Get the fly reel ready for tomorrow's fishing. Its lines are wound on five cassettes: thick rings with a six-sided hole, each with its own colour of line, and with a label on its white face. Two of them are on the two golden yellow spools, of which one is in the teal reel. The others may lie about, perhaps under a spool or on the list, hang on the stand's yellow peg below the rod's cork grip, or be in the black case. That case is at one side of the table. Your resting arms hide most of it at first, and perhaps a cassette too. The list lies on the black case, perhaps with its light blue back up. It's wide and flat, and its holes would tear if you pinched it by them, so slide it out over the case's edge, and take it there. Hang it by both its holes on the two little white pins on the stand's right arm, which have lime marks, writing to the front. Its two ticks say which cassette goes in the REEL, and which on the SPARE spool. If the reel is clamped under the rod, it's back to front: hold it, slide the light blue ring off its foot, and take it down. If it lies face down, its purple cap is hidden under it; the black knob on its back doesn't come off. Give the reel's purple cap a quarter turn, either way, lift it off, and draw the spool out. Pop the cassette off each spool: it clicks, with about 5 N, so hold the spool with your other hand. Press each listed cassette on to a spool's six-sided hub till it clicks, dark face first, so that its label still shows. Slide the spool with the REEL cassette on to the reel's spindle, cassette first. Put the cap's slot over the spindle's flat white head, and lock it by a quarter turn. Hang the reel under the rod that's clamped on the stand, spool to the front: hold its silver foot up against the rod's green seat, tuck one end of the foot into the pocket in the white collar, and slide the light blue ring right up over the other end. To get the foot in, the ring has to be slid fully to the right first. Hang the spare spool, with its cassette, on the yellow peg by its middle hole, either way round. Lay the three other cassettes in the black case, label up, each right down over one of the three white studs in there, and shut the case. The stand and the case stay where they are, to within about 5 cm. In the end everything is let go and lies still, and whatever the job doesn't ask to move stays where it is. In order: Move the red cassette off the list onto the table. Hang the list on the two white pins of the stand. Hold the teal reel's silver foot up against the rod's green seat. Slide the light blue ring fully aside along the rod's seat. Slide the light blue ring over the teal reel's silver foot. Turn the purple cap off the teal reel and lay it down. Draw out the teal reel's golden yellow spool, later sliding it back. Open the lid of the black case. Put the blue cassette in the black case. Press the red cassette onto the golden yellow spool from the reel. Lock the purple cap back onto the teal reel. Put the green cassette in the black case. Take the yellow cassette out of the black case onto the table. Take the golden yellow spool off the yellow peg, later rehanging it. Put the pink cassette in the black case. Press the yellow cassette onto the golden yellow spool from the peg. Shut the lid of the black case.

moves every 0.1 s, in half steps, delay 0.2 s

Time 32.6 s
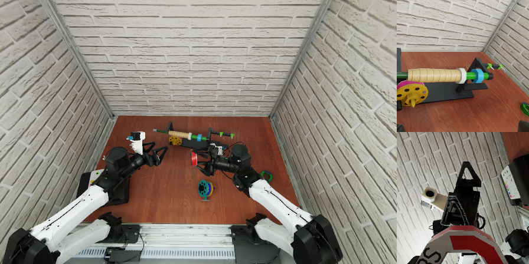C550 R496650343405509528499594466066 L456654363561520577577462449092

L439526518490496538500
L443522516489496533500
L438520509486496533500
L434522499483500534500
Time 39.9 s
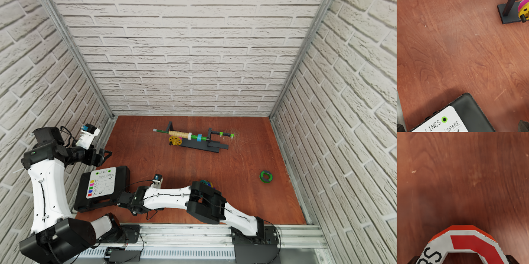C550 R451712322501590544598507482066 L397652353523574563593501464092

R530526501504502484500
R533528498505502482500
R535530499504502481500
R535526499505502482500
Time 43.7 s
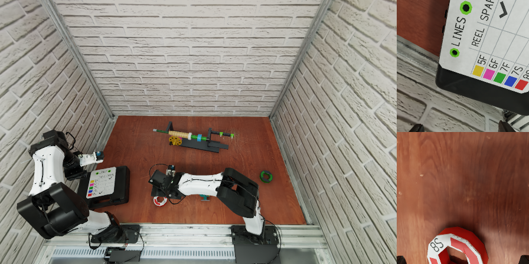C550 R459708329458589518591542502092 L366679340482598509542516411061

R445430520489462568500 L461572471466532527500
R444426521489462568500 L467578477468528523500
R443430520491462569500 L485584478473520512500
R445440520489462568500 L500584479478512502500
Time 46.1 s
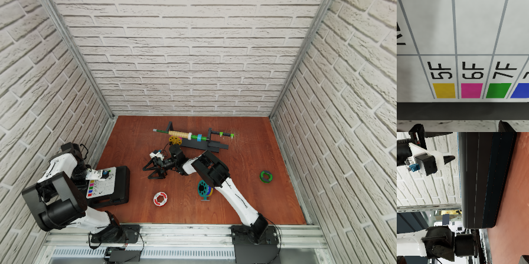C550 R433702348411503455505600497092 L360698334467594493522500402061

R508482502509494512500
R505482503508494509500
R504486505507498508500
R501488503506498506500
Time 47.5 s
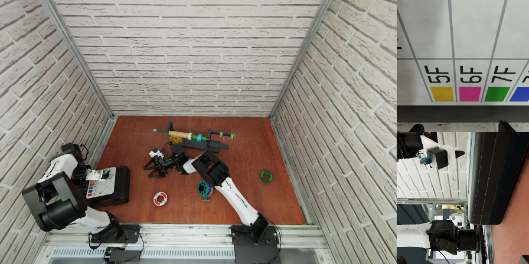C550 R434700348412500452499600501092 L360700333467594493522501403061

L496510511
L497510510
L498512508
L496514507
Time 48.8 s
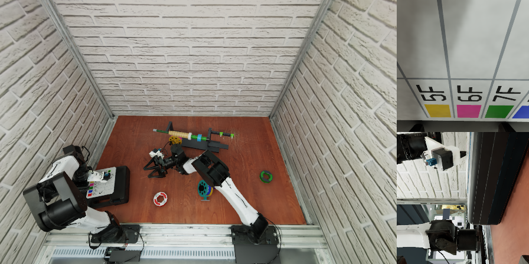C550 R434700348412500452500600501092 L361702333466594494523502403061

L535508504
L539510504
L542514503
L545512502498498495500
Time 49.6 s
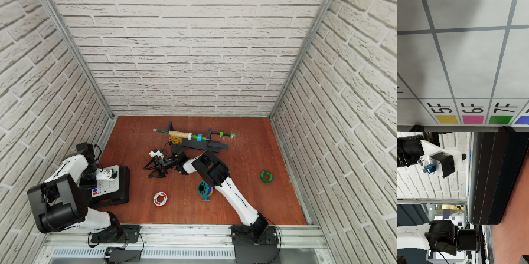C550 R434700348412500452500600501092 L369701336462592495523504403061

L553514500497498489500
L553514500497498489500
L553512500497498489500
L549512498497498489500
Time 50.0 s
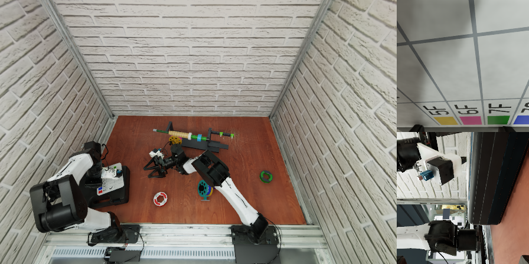C550 R434700348412500452500600501092 L374701338462592495523504403061

L543512497497498489500
L534512496497496489500
L531512497497498489500
L532512500497500489500
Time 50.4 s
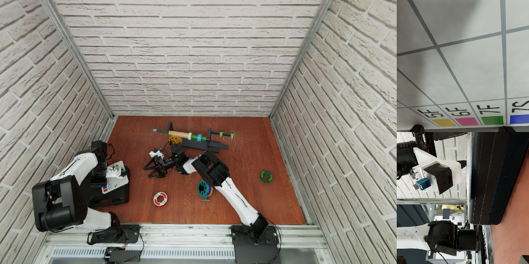C550 R434700348412500452500600501092 L379701338462592495523504403061

L536512502497502489500
L536512505497504489500
L530512503497504489500
L525512500497502489500
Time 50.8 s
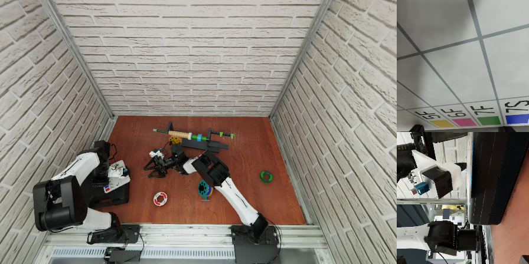C550 R434700348412500452500600501092 L381701339462592495523504403061

L521510500497500489500
L521510500497500489500
L500500500500500500500
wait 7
L504500500
L506502501
L507496499
L509492500
L504480497
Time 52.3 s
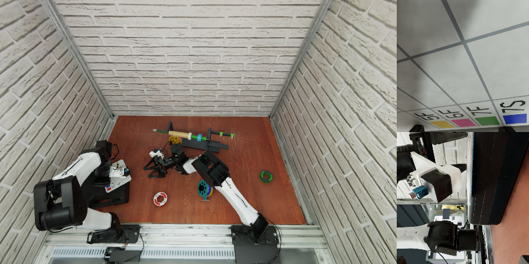C550 R434700348412500452500600501092 L382701339462592495522504403061

L499468497498500499500
L497440496502500497500
L497414498508502493500
L511406492519504483500
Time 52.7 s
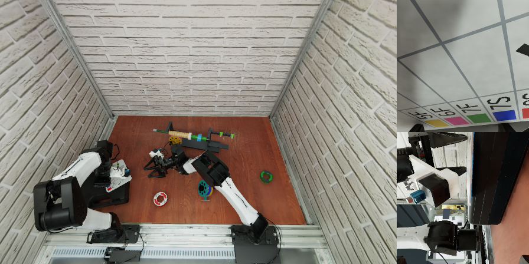C550 R434700348412500452500600501092 L383699338464593494522502403061

L524410482526506474500
L540426474528508467500
L547434474530510464500
L550438480531510462500
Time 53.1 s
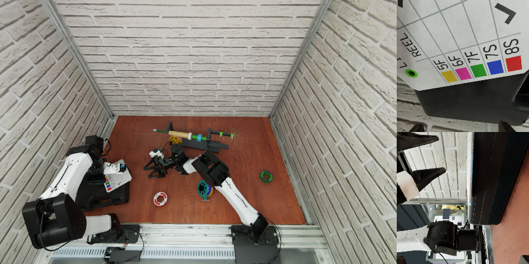C550 R434700348412500452500600501092 L386686336473596508523514404061

L550438485533510461500
L551436487535512462500
L551434487537512463500
L538450494526510474500
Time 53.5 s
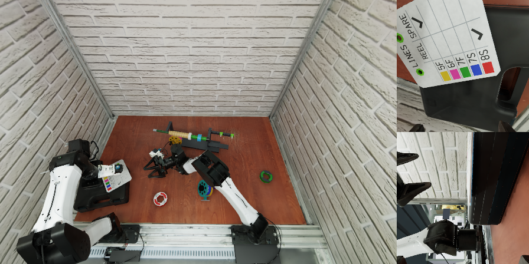C550 R434700348412500452500600501092 L392677332491597523525524406061

L526468503516510484500
L516484509508510491500
L506488510506506497500
L499488511505504498500
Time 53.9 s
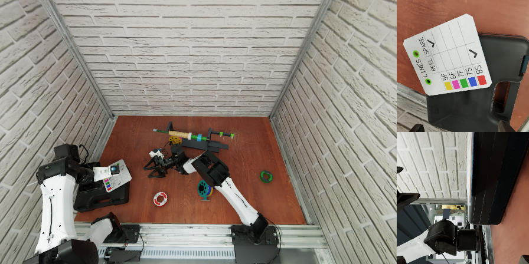C550 R434700348412500452500600501092 L397672330502595532526530408061

L497488510
L495488509
L496492507
L497496505
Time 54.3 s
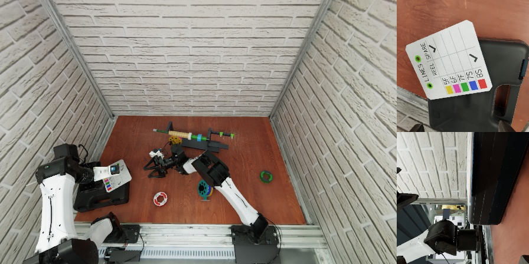C550 R434700348412500452500600501092 L398671330504594533525531408061

hold
hold
hold
hold
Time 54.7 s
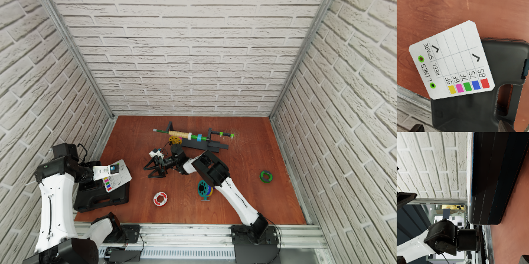C550 R434700348412500452500600501092 L397671331504594534524532408061

R490502501498500499494
R479506500497500498494
R462508499497500498488
R448512498497500498488
R439514491497498496488
R435516484497496496488
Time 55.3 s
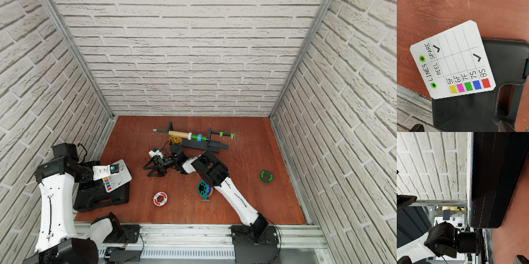C550 R432700350412500453499600501078 L397671331504594534524532409061

R438514483497496496488
R443514486498498499488
R453512485498500499488
R460508485498500499488
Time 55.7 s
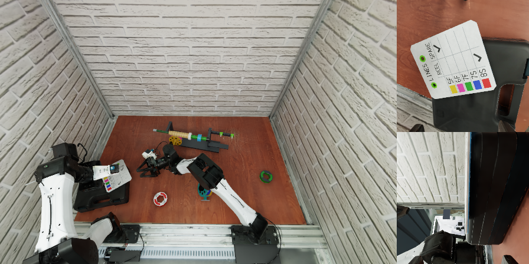C550 R422702348413500451499600501061 L397671331504594534524532409061

R466504483498500499488
R466502483498500499488
R466500483498500499488
R469504485499500497488
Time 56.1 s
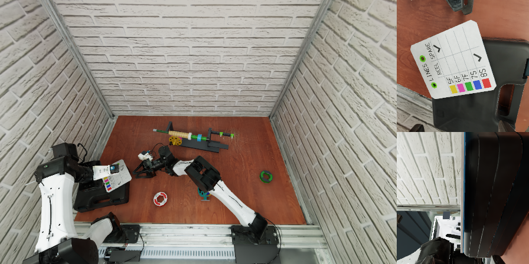C550 R418702346413500451499600501042 L397671331504594534524532409061

R472504484499500497492
R476506486
R476504486
R475504484502498501500
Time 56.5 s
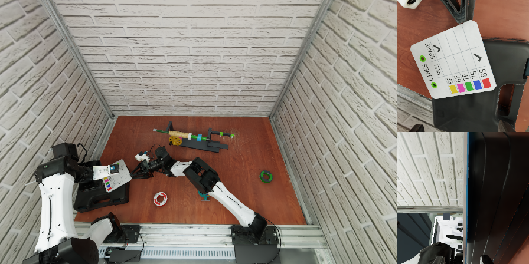C550 R415702344413500451500600500031 L397671331504594534524532409061

R478504485
R484504488
R489504491
R492504493
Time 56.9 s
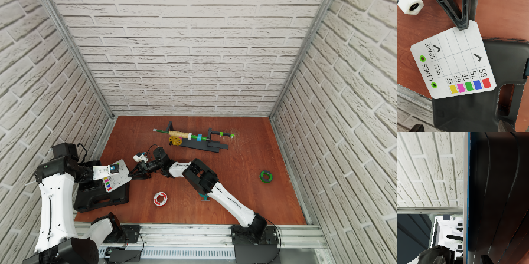C550 R413702343413500450500600500030 L397671331504594534524532409061

R492502493
R492502493
R494502494
R496502495
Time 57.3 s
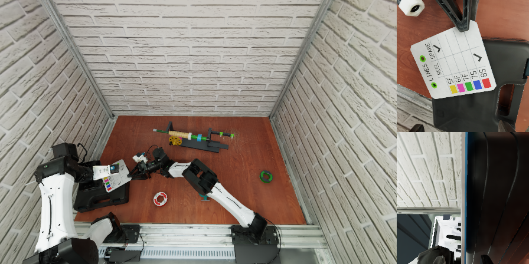C550 R412702343413500450500600500030 L397671331504594534524532409061

hold
hold
R501498503500500500494
R501498503500500500494
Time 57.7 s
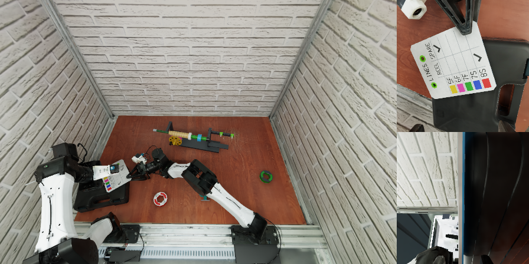C550 R412703342413500450500600501030 L397671331504594534524532409061

R501498503500500500488
R502500501500500500488
R502500501500500500489
R502500501500500500492
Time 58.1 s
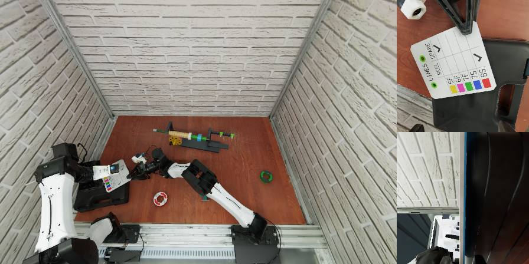C550 R412702342413500450500600501015 L397671331504594534524532409061

R502500501500500500493
R502500501500500500495
hold
hold
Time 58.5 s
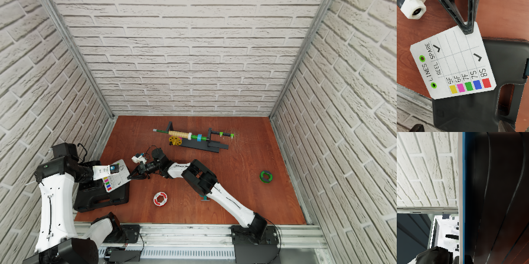C550 R412702342413500450500600501003 L397671331504594534524532409061

hold
R502500501500500500504
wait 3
R501498498499508502500
R501494494501518503500
R504492481499532502500
R505492471496542500500
R505492464494546499500
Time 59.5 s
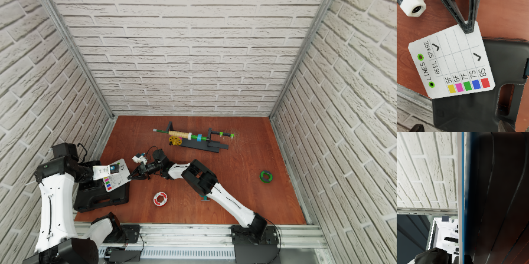C550 R412702342410499457498600502003 L397671331504594534524532409061

R499492461496544500500
R497492461496536500500
R495494468496528500500
R497496473496520500500
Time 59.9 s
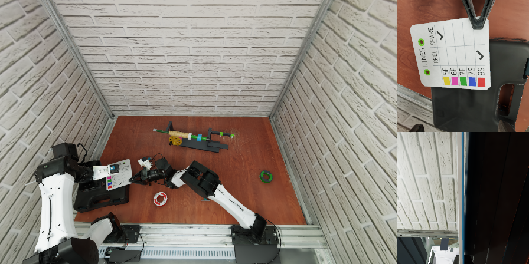C550 R414702338402499478498600502003 L397671331504594534524532409061

R500498475495516497500
R500500472496514495500
R502502469494512494500
R499502469494508494500
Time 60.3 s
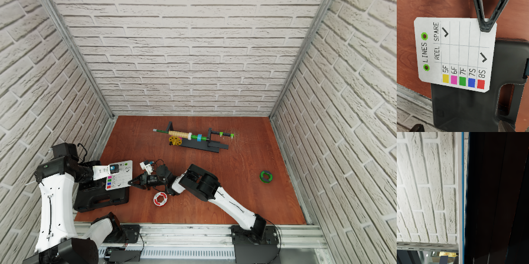C550 R414702336401497489497600502003 L397671331504594534524532409061

R500502472494504494500
R498502476496500495500
R498502476494498494500
R498502476495496493500
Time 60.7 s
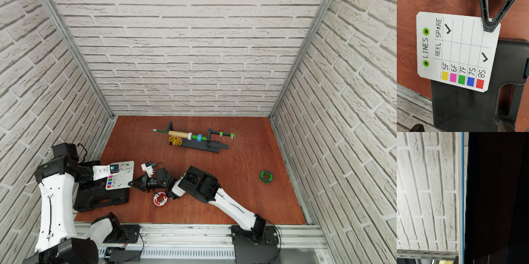C550 R414702335400497495497600502003 L397671331504594534524532409061

R498502476495496493500
R498502478497494494500
R497502485497496496500
R499502493
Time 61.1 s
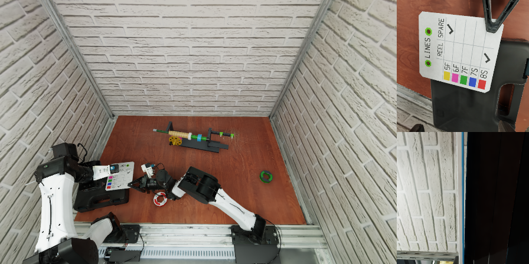C550 R414702333400498495498600501003 L397671331504594534524532409061

R502502497
hold
hold
hold
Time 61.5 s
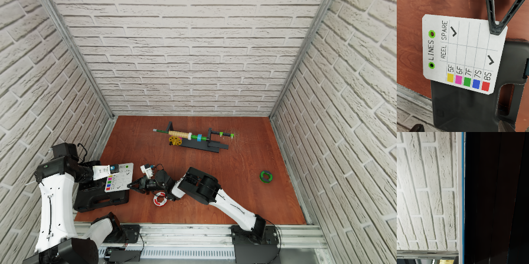C550 R414702332400499494499600500003 L397671331504594534524532409061

hold
R501502498500498500528
R501502498500498500528
R499496502501500503518
R497480510503504506500
R497478514504504509500
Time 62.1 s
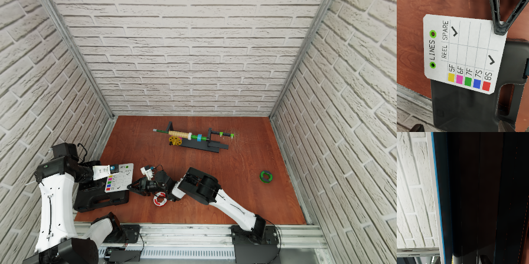C550 R415705330400503491503600498029 L397671331504594534524532409061

R497478514504504509500
R497480510503502506500
R497484505503500506500
R497490505501488503500
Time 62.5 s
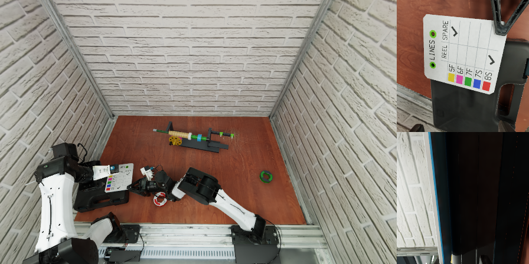C550 R414705330400502491502600499030 L397671331504594534524532409061

R497494505500476500500
R497500517500462500500
R501516526497454494500
R505538535495452488500
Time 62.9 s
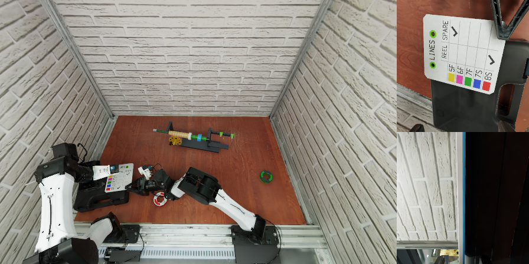C550 R413700330402498482498600501030 L397671331504594534524532409061

R507552532493452484500
R508552511493462484500
R506544506493472487500
R504536500496480491500
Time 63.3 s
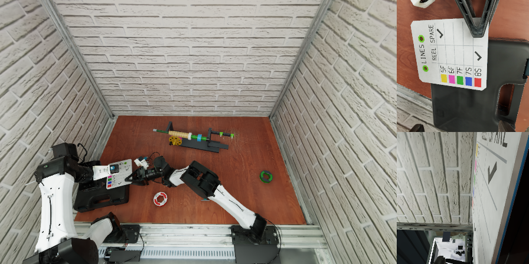C550 R412699339407498464498600501030 L397671331504594534524532409061

R501532507498484495500
R501530514498490495500
R502532517498492495500
R502530522498494495500
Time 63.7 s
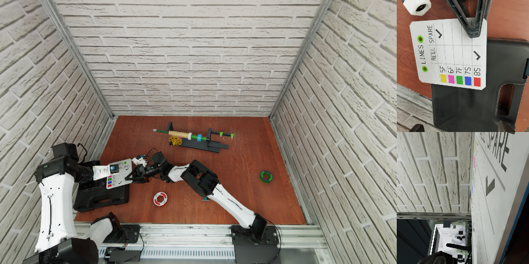C550 R411699338411499455498600501030 L397671331504594534524532409061

R501530526498494495500
R501530523498496495500
R503530515
R504532509
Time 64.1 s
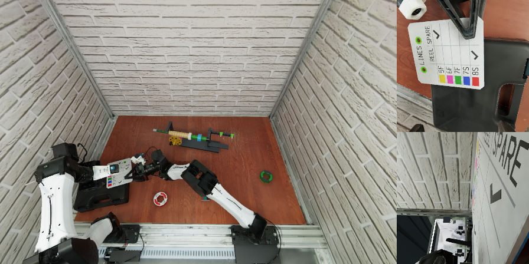C550 R411699341412498453497600501030 L397671331504594534524532409061

R505532507
R505530507
R505530507
R503528506
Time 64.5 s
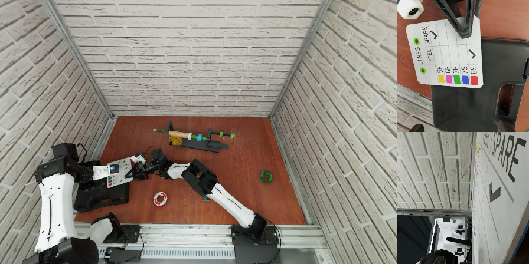C550 R411699341412499452498600501030 L397671331504594534524532409061

R503520506
R503508504
hold
R498494499
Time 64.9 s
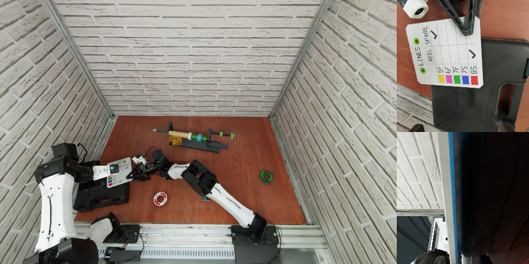C550 R411703342412501452501600500030 L397671331504594534524532409061

R498494499
R498494499
R500494500
R500494500
R500496500
R500496500
R500494500
R500494500
R500496500
R500496500
R500496500
R500496500
R500496500
R500496500
R500496500
R500496500
R500496500
R500496500
R500496500
hold
R500498500500494500500
R503502499499490497500
R503502504497484496500
R502512508497480494500
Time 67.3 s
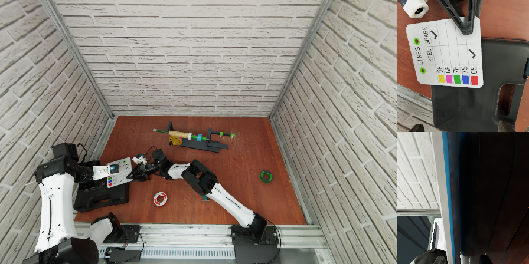C550 R411702342413500451499600501030 L397671331504594534524532409061

R502522513495482493500
R503538511494486490500
R503546506494490490500
R502544505493492492500
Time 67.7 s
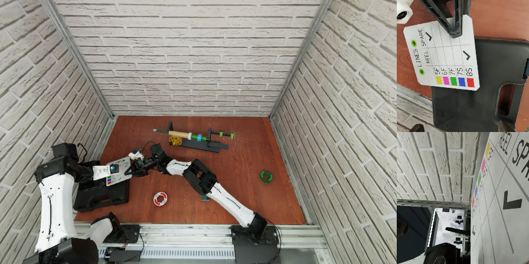C550 R411696344417498444496600503030 L397671331504594534524532409061

R501540503495494493500
R500538500495496493500
R502536497493498492500
R503536499495498493500
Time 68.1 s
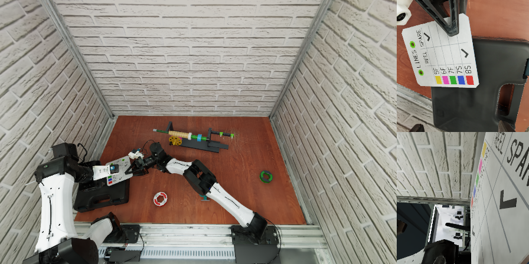C550 R411698345419499442496600503030 L397671331504594534524532409061

R503536499495498493500
R503536499495498493500
R503532499495500493500
R500522500496500495500
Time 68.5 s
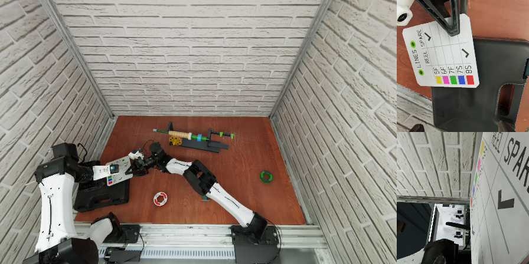C550 R411699345419499441497600502030 L397671331504594534524532409061

R500510500
R500506500
hold
hold
